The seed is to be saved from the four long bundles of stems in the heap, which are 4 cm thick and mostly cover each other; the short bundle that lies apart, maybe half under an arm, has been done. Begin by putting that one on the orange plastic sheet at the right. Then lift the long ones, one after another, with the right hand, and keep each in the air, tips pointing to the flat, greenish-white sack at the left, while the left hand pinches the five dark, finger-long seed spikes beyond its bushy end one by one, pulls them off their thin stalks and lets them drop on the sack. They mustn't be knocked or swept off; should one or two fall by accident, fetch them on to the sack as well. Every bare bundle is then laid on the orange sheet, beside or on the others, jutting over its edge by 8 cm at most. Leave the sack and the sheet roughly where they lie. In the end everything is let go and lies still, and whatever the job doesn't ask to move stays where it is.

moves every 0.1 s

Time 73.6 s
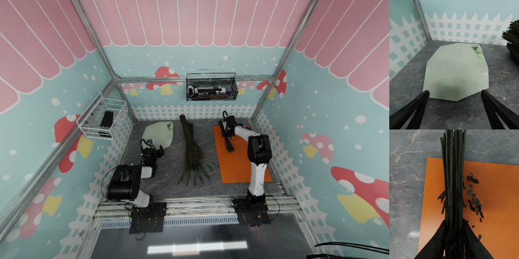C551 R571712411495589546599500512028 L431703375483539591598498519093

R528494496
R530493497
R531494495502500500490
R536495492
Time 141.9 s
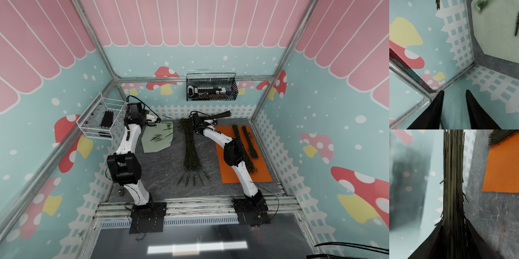C551 R527680426542536583518587454037 L417654412482552583472578445039

R475490504526512506490 L514495503
R479490503523511505490 L517494504498501499500
R487491503518509504490 L512497502
R495494503512507503490 L507500501497498499500
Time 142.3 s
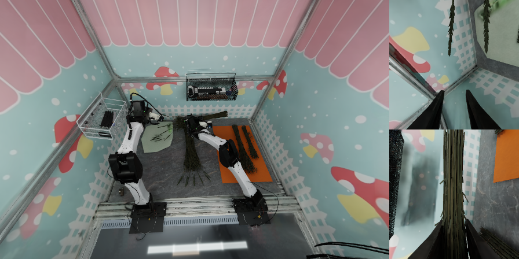C551 R520678427546522586511595470037 L423651413485552584471579446039

R500497503507506501490 L504502500497497500500
R501500503505504500490 L505502501497498500500
R500503503503504500490 L505500501497498500500
R500506502502503499490 L504499501498498500500
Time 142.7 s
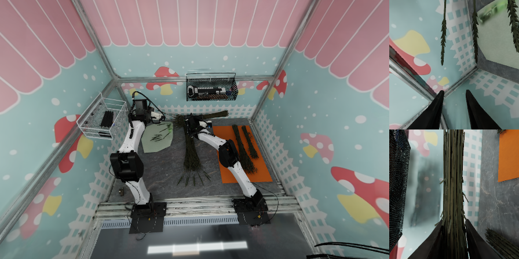C551 R520676427547519586508596474037 L426651414485554583471578444039

R500508502501502498490 L504499500498498500500
R500507500 L504501499498498500500
R500504500 L501502499498498500500
R500503499 L498502499498497500500
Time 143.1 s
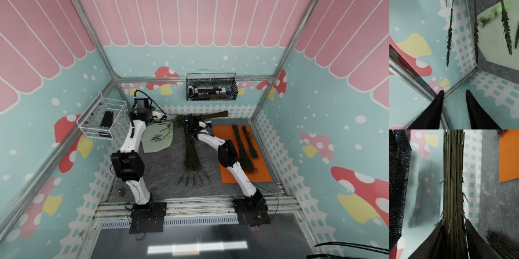C551 R521676427549517585509597476037 L428650414486555583471577444039

R500505499 L496502499498497501500
R499505499 L496501499499497501500
R499504499 L497502499
L497502499
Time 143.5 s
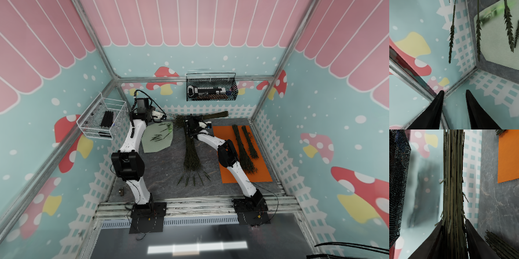C551 R521677427550517585509596475037 L428650415485555582471577443039

L497502499
L498502499
L499502500
hold
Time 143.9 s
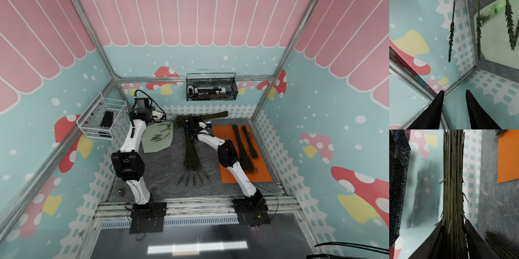C551 R521678427550517585510596475037 L427651414483555582472577442039

hold
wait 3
L507507512499501499500
L514512524
L513510522
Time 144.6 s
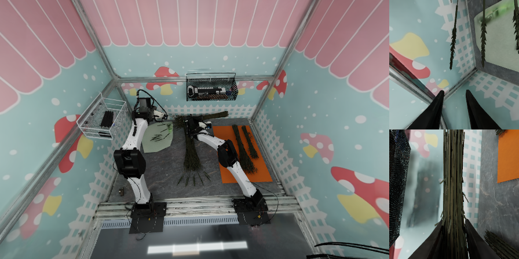C551 R520678427549517585510596475037 L430654419484556581472576442039

L514511524499501499500
L514507525499500499500
L509499521
L518508513
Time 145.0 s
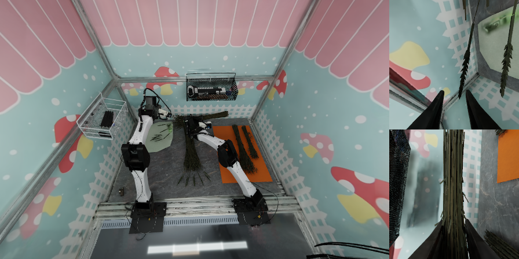C551 R520678427549517585510596475037 L435658427486558581472576441039

L524517504
L523515503
L521515501501499500494
L515511499502499500494
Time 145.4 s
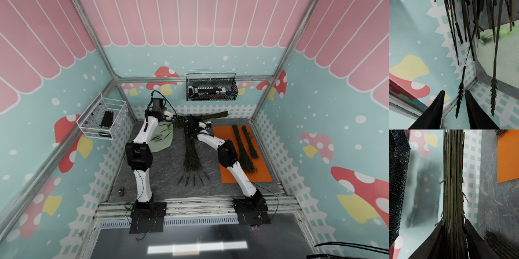C551 R521678427549517585510596475037 L443662426487559579471574440037

L506505500502498500487
L502496500503498500490
L499488501505498500471
L498488501505499500476
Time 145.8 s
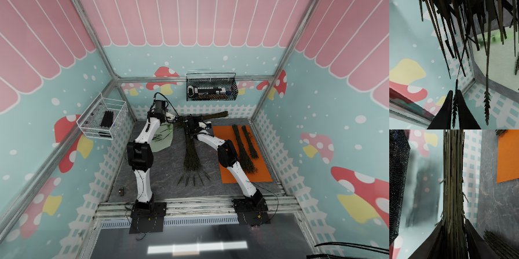C551 R520678427549517585510596475037 L445667426486561578471573438007

L498489500504499500492
L499488501504499499500
L499487501504500499500
L499487501504500499500
L487483499504500499496
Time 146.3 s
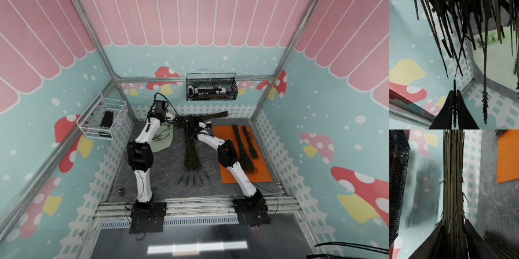C551 R521678427549517585510596475037 L445667426485561578471573438006

L474479496504500499496
L465476494504500499496
L457475492503499499496
R503500500 L463479494502498501496
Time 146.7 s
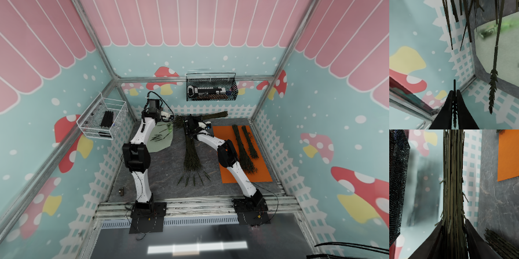C551 R520678427548517586509596475037 L435661425484558580475576440006

R503500501 L476493491496499498496
R503499500 L488505490492499494496
R502499500 L492512488488498490496
L491518487486496489496
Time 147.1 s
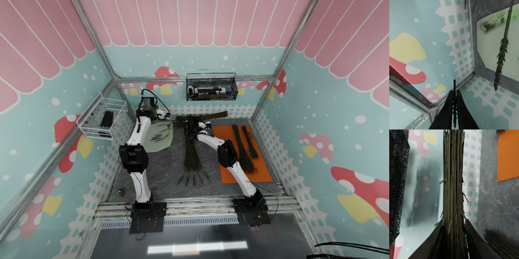C551 R520678427548517586510596475037 L430657423484558580480577439006

L490526488484495489496
L494533490485497491496
L496538491484498492496
L496536490484498492496
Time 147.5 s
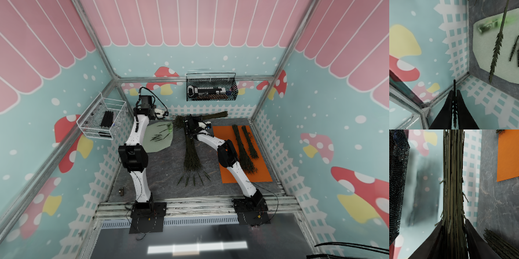C551 R520678427548517586510596475037 L429658421485564575489574434006

L494532491485497492496
L493530491486497492496
L494529490486497492496
L496527491487499493496
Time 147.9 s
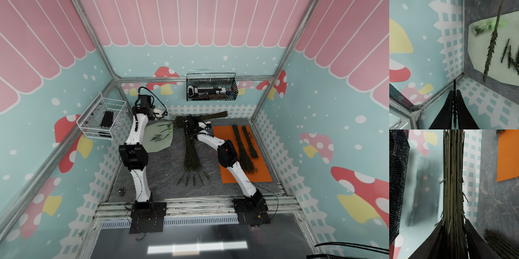C551 R520678427548517586510596475037 L427660420486569571495571430006

L498525493489500495496
L499524494490501496496
L499523495491501497496
L499522495492501498496
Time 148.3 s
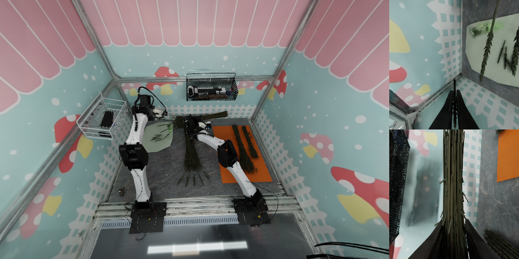C551 R520678427549517586510596475037 L427661420487571569498570428006

L498521496492501498496
L498519496493501498496
L499514497494501499496
L500506497497501500496
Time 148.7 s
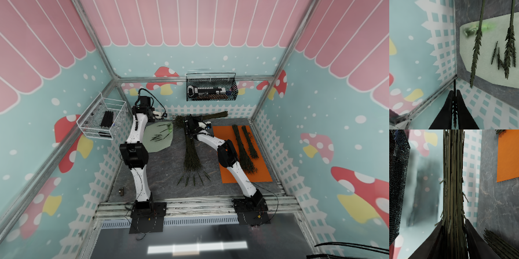C551 R520678427549517586510596475037 L426667419488576564499565424006

L501499499
L501496500
L501496500
L501496500
L501496500
L501496500
L501496500
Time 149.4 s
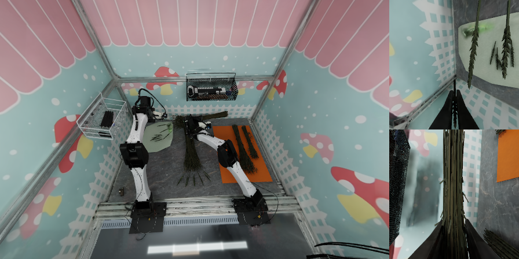C551 R520678427549517586510596475037 L426667418489577563499564423006

L501496500
L500496500
L500496500
L500497500501499500534
L501497500501499500534
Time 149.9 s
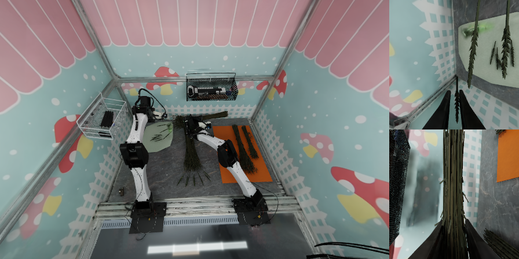C551 R520678427549517586510596475037 L426667418489577563498564423027

L509508496501499500523
L517519491
L531519493
L541510501502498499500
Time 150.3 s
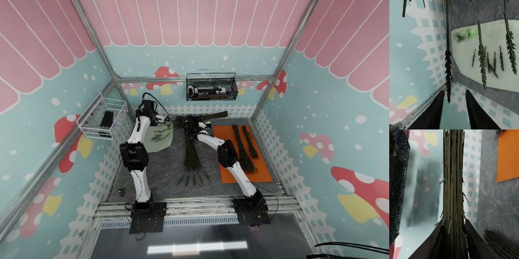C551 R520678427549517586510596475037 L432673415489578561497561421038

L533499508505497499500
L524499506504496499495
L515502504502495500495
L507504503500495500487
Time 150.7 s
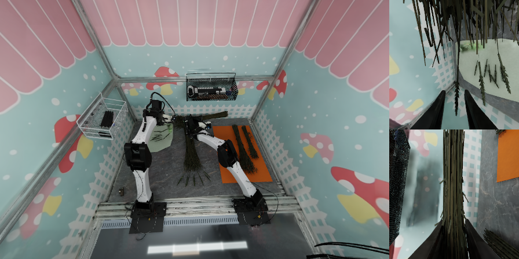C551 R520678427549517586510596475037 L442672417490576564497564423034

L503505502500496500489
L502505502500497500471
L501507502499497500477
L501506502500497500493
